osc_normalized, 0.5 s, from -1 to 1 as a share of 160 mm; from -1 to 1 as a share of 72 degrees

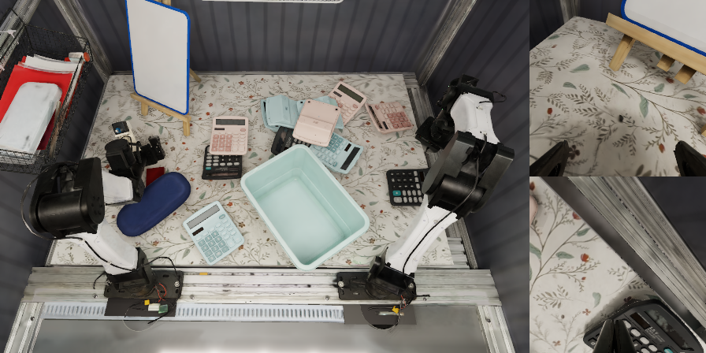R 373 -491 89, 8 -13 -99, -69 -72 4, 0. L 411 372 54, 90 13 -42, 21 -97 14, 89. Camera -126 -18 870, 46 1 -89, 1 -100 0

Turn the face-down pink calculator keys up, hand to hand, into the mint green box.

[0.190, 0.553, 0.145, 0.390, -0.188, 0.166, -0.18, 0.000, 0.000, 0.000, 0.000, 0.000, 0.000, -1.00]
